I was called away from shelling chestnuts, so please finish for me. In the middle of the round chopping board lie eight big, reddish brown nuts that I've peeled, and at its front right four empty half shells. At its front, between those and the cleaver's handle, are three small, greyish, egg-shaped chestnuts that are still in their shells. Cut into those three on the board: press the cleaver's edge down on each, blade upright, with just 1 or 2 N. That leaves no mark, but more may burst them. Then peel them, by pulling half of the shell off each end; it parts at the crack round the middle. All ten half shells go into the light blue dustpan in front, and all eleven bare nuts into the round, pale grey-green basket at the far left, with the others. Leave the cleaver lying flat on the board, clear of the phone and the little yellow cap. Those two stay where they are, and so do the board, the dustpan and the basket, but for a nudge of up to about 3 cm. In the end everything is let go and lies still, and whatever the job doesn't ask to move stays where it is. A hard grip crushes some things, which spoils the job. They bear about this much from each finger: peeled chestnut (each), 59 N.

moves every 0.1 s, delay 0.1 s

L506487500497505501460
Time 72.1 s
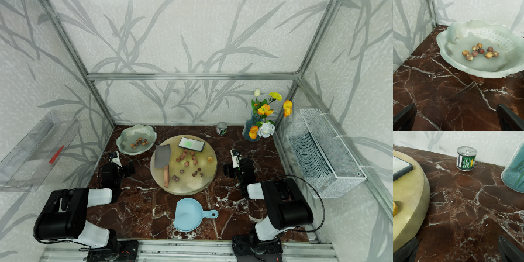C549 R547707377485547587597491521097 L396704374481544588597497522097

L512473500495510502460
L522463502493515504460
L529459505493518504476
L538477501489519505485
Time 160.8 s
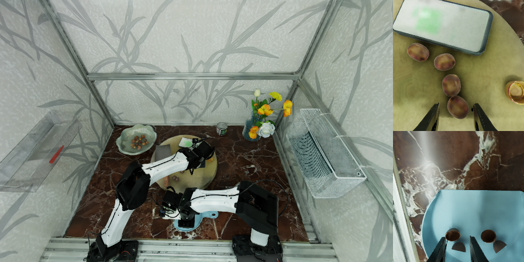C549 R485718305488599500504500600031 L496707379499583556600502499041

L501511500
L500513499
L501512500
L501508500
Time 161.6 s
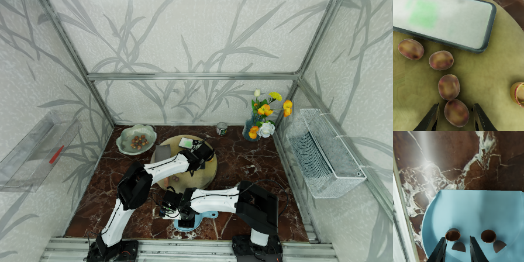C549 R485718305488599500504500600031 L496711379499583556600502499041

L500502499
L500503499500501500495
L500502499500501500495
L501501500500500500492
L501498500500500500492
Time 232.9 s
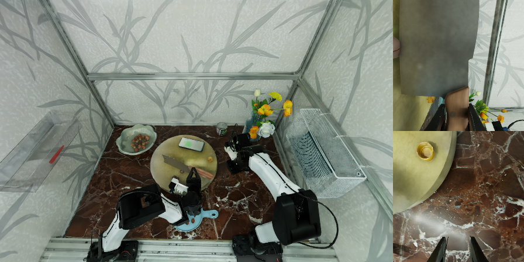C549 R543694358488595529593500538030 L494693356499500600501400500026

L500507500
L500507500
L500507500
L500507500
L500507500
L500506500
L500506500
L500506500
L500506500
L500505500
L500505500
L500504500
L499504500
L499504500
L499504500
L499504500
L499504500
L499504500
L499504500
L499504500
L499505500
L499507500
L499507500
L499506500
L499506500
L499506500
L499507500
L499506500
L498507500
L498507500
L498507499
L498506500
L498506500
L498507499
L498507500
L498499499
L498491499
L498480499
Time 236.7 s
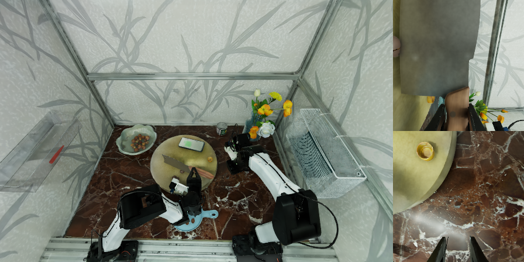C549 R543694358488595529593500538030 L494694356499500600502400500026

L498469499
L497459499
L496450498501499497490
L497449499503499495490
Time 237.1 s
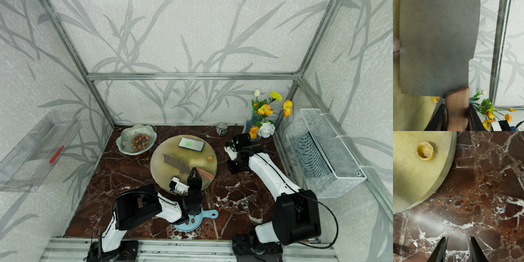C549 R543694358488595529593500538030 L494694356499506600509401506026

L498449499505499492490
L499453500506499491490
L499455500507499490490
L499454500507499490490
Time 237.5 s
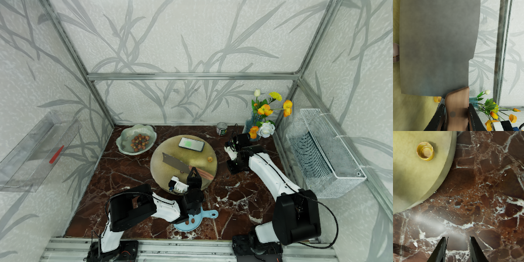C549 R543694358488595529593500538030 L494693356499507600512401507026

L499453500507499489490
L493455495507496487490
L488461490505493486490
L483473486503491486490
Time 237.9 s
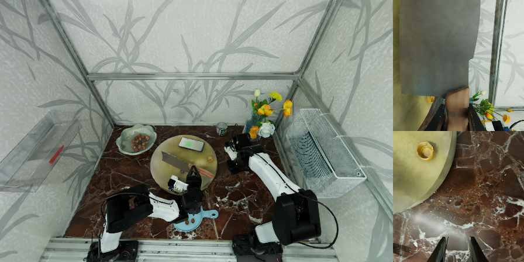C549 R543694358488595529593500538030 L493687355498505600507400505026

L480486484501490487490
L482494489500493491490
L484501492500493493490
L486504493500493493490
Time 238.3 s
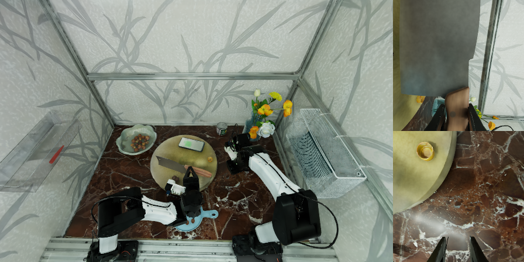C549 R543694358488595529593500538030 L489683351490504599497400504026

L488505493500493493490
L491506494500495495490
L493507497500497496490
L494507499500498497490
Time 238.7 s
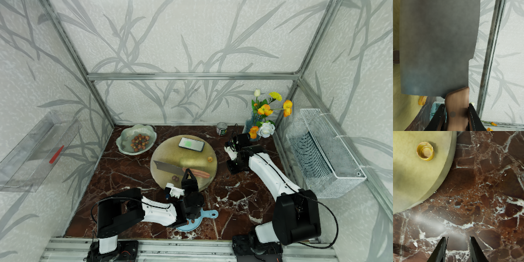C549 R543694358488595529593500538030 L488685349486505599492400504026

L495509499
L495511500
L496510500
L496510500
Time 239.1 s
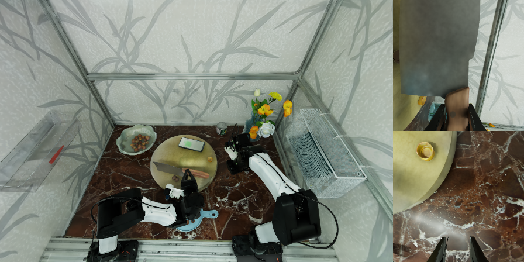C549 R543694358488595529593500538030 L487686349486505599490401504026

L496508500
L496507500
L497506500
L497506500
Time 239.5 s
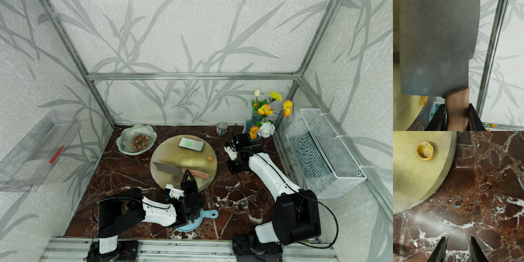C549 R543694358488595529593500538030 L487687349486505599490401504026

L497506500
L497504500
L498501500
hold
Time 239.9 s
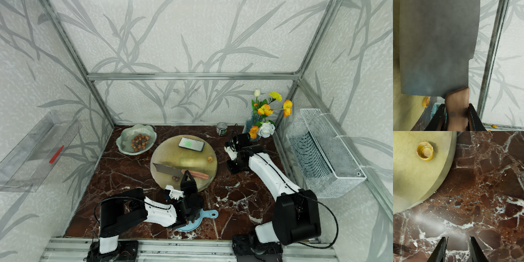C549 R543694358488595529593500538030 L486688349486505599490401504026

hold
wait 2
L499502501
L498505502
L498507501
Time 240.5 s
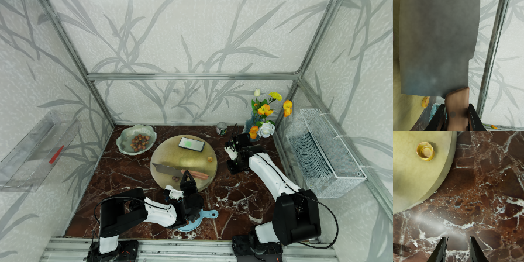C549 R543694358488595529593500538030 L486688349485505599489401503026

L500509501
L500509501
L501508501
L500507501
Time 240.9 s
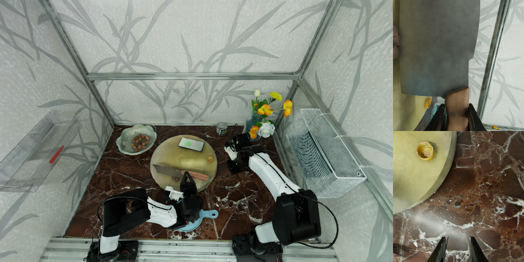C549 R543694358488595529593500538030 L486691349485505599489401503026

L501508501
L501508501
L501508501
L502508501499502503490
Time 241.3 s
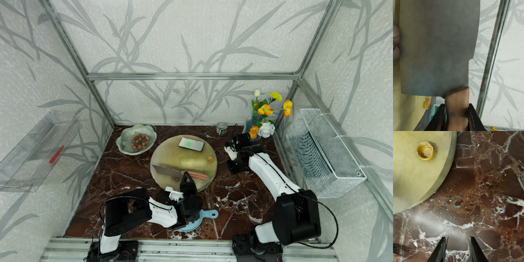C549 R543694358488595529593500538030 L486691349484504599488401502026

L502508501499502503490
L502508501499502503490
L502508501499502502490
L501507501
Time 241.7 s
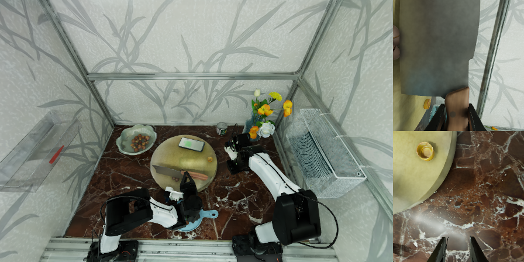C549 R543694358488595529593500538030 L486691349484504599489401502026

L501507500
L501506500
L501506500
L501506500
L501506500
L501506500
L501506500
L501506500
L501506500
L501506500
L501499500
L501492500
L501482500
L500472499
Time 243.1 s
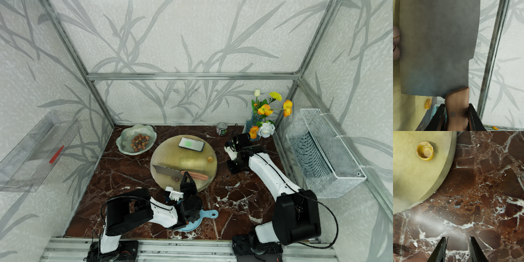C549 R543694358488595529593500538030 L486691349485504599490401503026

L499472499
L499473499
L498472499502498496490
L498472499502497496490
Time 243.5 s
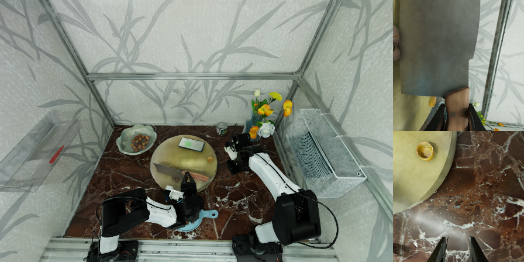C549 R543694358488595529593500538030 L487692349488507599495400506026

L498471500503497495490
L498471500503497494490
L505473496505497498490
L511478492505497504490
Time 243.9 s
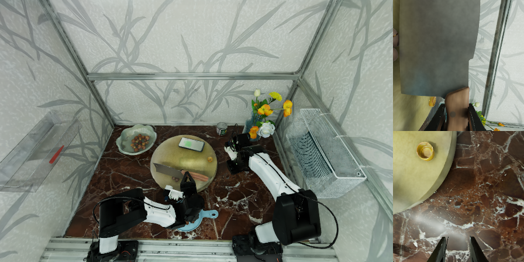C549 R543694358488595529593500538030 L486689349487507599494400506026

L510484493504497504490
L511498492503498507490
L509507493503499509490
L509510494503499510490
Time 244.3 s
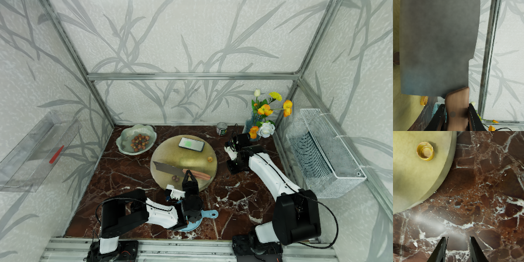C549 R543694358488595529593500538030 L489686347485502599500400502026

L507508495502500507490
L505502496502501502490
L505501498
L506506499
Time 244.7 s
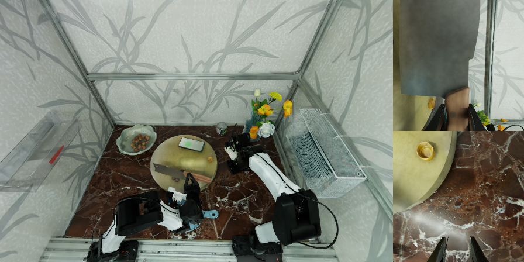C549 R543694358488595529593500538030 L488689346482500598505400501026

L507511499501502502490
L508510499501503502490
L508508499501503502490
L508505499501503502490
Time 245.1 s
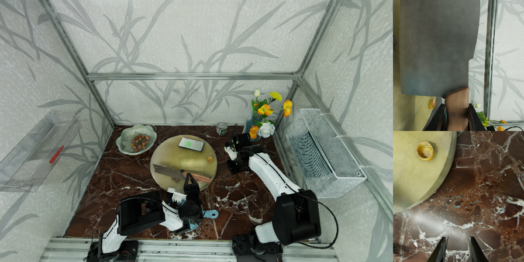C549 R543694358488595529593500538030 L488690346482500598504400501026

L508505499501503502490
L508505499501503502490
L508505499501503502490
L508504499501503502490
L507502499501503502490
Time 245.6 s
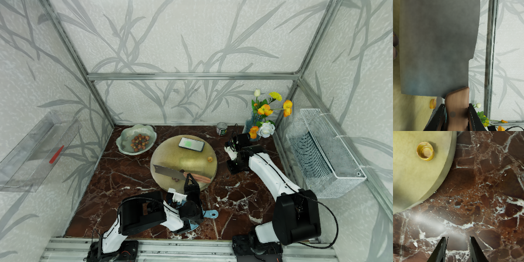C549 R543694358488595529593500538030 L489691346482500598504400501026

L505500500501503501490
L504499500
hold
hold
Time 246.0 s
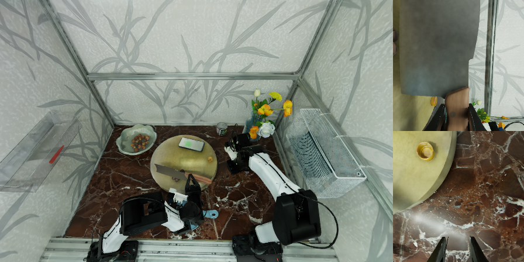C549 R543694358488595529593500538030 L490691346484499599505400500026

hold
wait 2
L500503500
L499505500
L499507500
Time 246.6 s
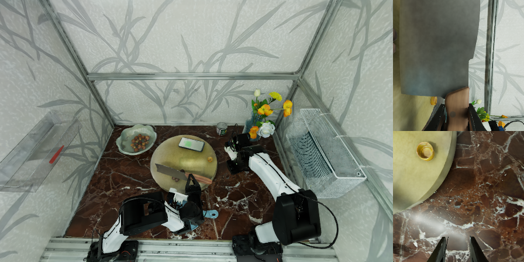C549 R543694358488595529593500538030 L490691346485499599506400500026

L499508500
L499508500
L499508500
L499507500
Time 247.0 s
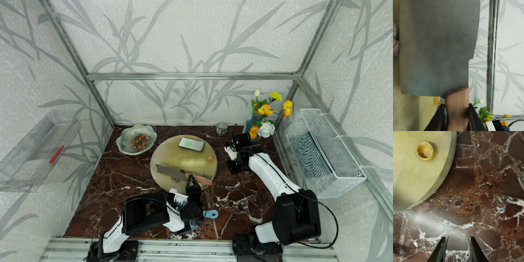C549 R543694358488595529593500538030 L490694346485500599507400501026

L499507500
L499507500
L498507500
L498507500
L498507500
L498507500
L498507500
L498507500
L498507500
L498506500
L498506499
L498506500
L498506500
L498506499
L497506499
L497505500
L498506499
L498505499
L498492499499499498490
L498478499499499497490
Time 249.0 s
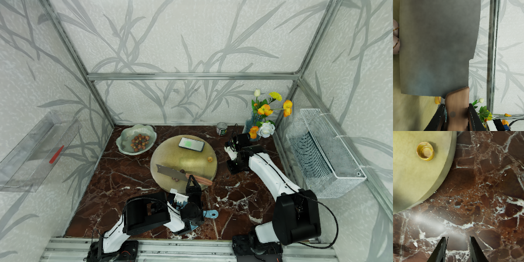C549 R543694358488595529593500538030 L491694346486499599507400500026

L498471499499499495490
L497466499499499495490
L496463499494504500490
L496462499488509503490
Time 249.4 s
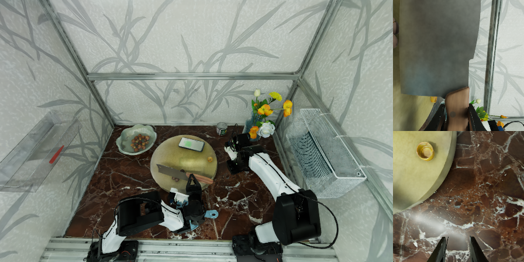C549 R543694358488595529593500538030 L492691346486502599502400502026

L491466501484514507490
L485475504481516510490
L479486507479516513490
L473493511480515515490
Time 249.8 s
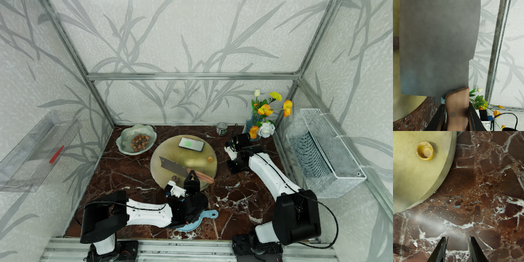C549 R543694358488595529593500538030 L492682347505519598505402519026

L472496511482515516490
L472496509484516515490
L473494508485517515490
L474492508487518516490
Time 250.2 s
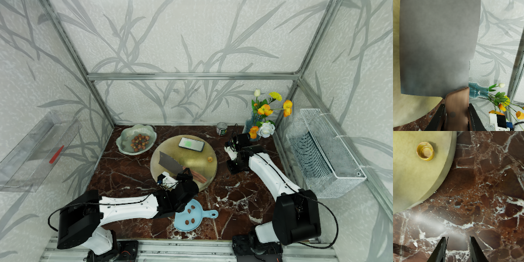C549 R543694358488595529593500538030 L485686350516542589520410539026

L475489508489519516490
L477487508491520516490
L479484509493521515490
L481479511494521515490
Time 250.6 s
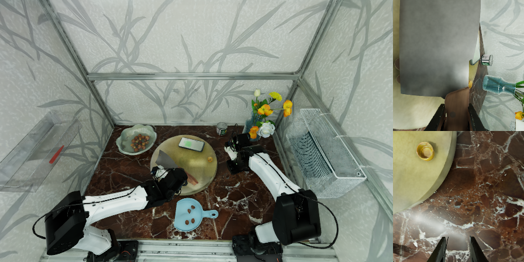C549 R543694358488595529593500538030 L477693352522563574539424553026

L483473513496522514490
L485468515499523513490
L485470515500523514490
L483473515500524516490
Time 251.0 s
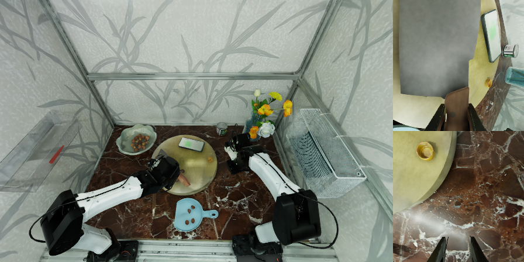C549 R543694358488595529593500538030 L472694354526576560555437555026

L483477516501524517490
L482481517501524518490
L480484516501524519490
L479484516502524520490
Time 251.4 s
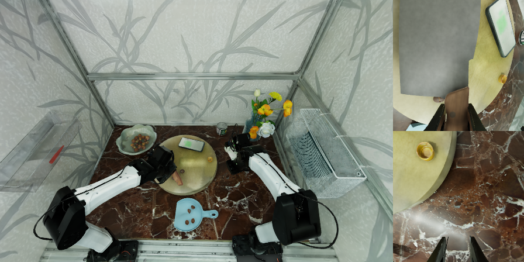C549 R543694358488595529593500538030 L466694357525586544575454548026

L479483518503525520490
L478483518504525520490
L478484519505525521490
L477486518506524521490
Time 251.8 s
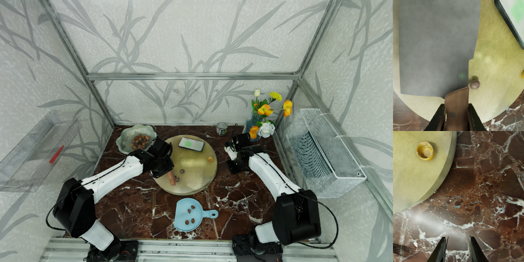C549 R543694358488595529593500538030 L462696360520592534588468536026

L477488518506524522490
L476490519507524522490
L477492519509523523490
L478494520510523524490
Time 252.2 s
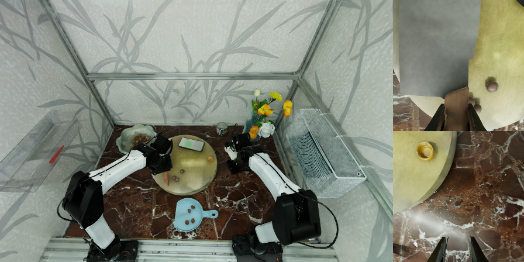C549 R543694358488595529593500538030 L458700361511596526597484517026

L482496518511517519490
L486496518511512513490
L490496517511508508490
L492500515511505506490
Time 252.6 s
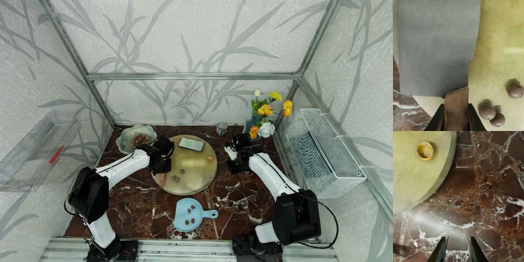C549 R543694358488595529593500538030 L455704363502597525600497503026

L492503514510504505490
L493504512509503504490
L493504510507503504490
L494504509506503504490
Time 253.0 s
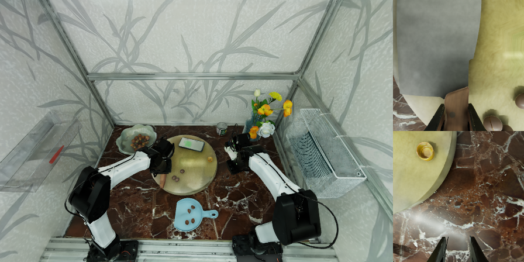C549 R543694358488595529593500538030 L455708364501596529600498501026

L494501508506504504490
L494501507505504504490
L493501505505504504490
L493502505505503504490
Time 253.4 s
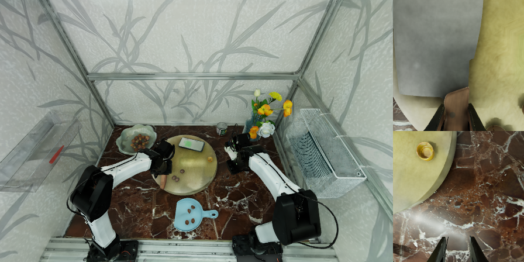C549 R543694358488595529593500538030 L455711365501596530600498501026

L493501505505503504490
L493501505505503504490
L493501505505503504490
L495501504505503504490
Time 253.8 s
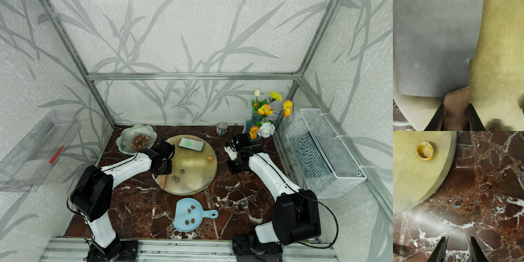C549 R543694358488595529593500538030 L455711365501595530600498501026

L498501503505503504490
L497501503504503504490
L495501504504503504490
L495501504504503504516
L496501504504503504516
L495501504504503504514
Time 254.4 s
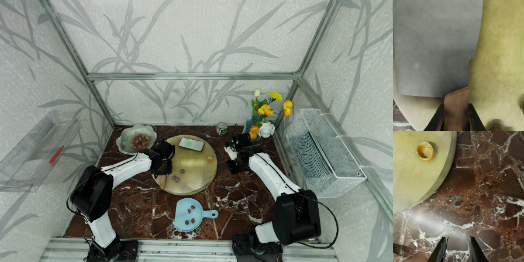C549 R543694358488595529593500538030 L455711365501595530600498501033

L494498502504503504500
L494496501503503504500
L495494501503502503500
L496494501502501502500
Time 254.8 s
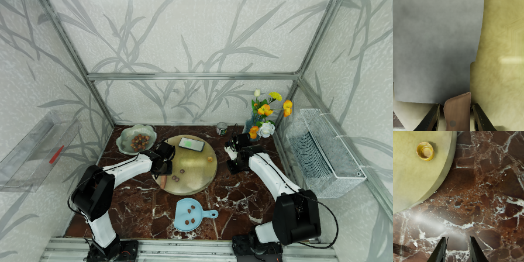C549 R543694358488595529593500538030 L454713366500595532600501499041

L498494500
L499494499
L499495499
L500496499
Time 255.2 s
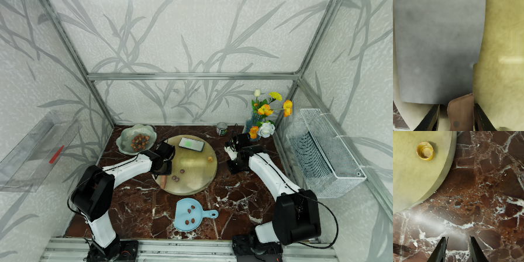C549 R543694358488595529593500538030 L454712366499594534600502499041

L500498498
hold
hold
hold
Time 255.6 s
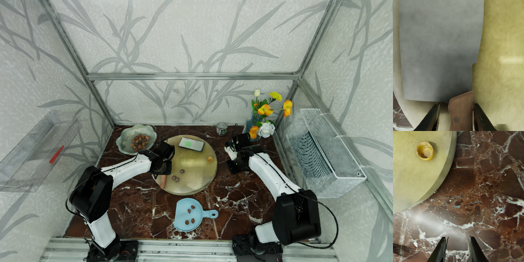C549 R543694358488595529593500538030 L453711366499594534600502499041

hold
hold
hold
L501493500
L501487500
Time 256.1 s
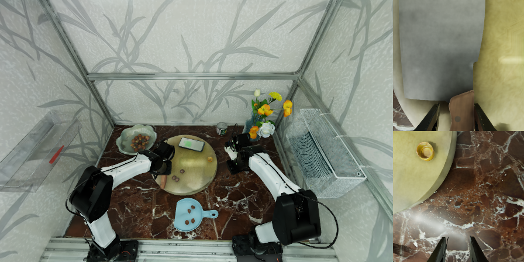C549 R543694358488595529593500538030 L453711366498594534600502499041

L502480501
L503475503
L502463502
L500456499
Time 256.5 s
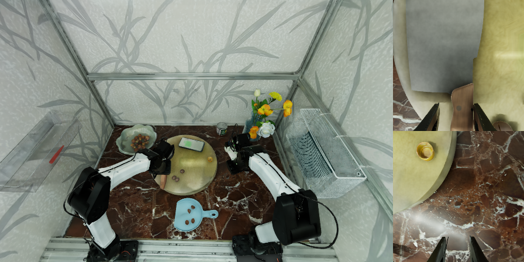C549 R543694358488595529593500538030 L453706365498595533600503498041

L499454497
R486499502500492500500 L499464487500504493500
R473498503500484500500 L498478477499508487500
R463498504500477501500 L497489468497512482500
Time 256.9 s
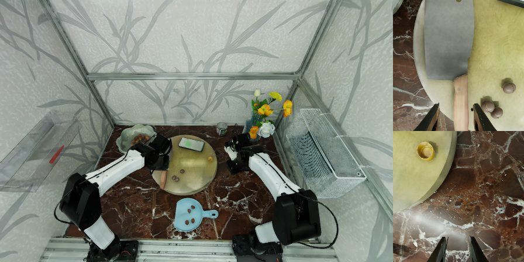C549 R542694358487595529592500540030 L453695363502594535600499497041

R457498505500473501500 L498493467497514479500
R457499504500472501500 L502492472499515477500
R456499504500471501500 L507490473500516475500
R456500503500470501500 L509488473501517475500
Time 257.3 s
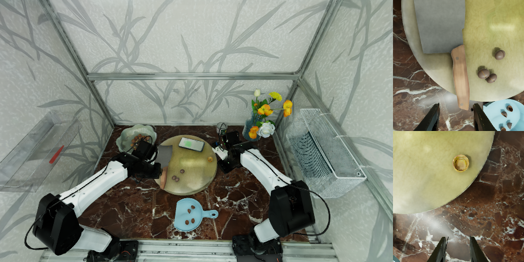C549 R530694360480595525579500561030 L449693350522593530597481487041

R456500503499470501500 L509487473501517474500
R456501502499470501500 L509487473501517474500
R456501501499470501500 L509486472501518474500
R457502499499470501500 L509485470501518474500
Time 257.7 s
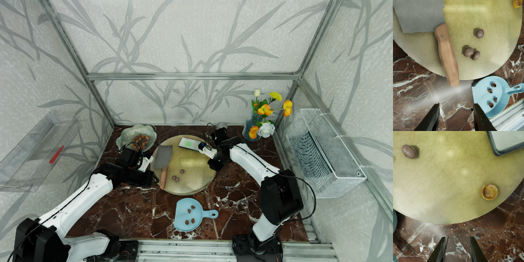C549 R515694362473594518556500583030 L448690338548584524587457475041

R457502499498470501500 L509484468501519473500
R457502499498470501500 L507485465500519473500
R457503498498469501500 L507485463500519473500
R458504496497469501500 L507485463500519473500
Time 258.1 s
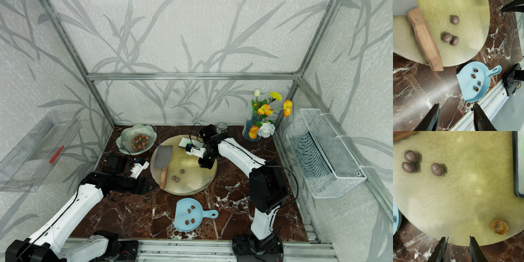C549 R501694364468594511530499595030 L448687329569571517571439465041

R459505495497469500500 L506483462500519473500
R460507494497469500500 L507485473500515479500
R464510492496471500500 L507487483501511485500
R474510490496478500500 L507490492501507489500
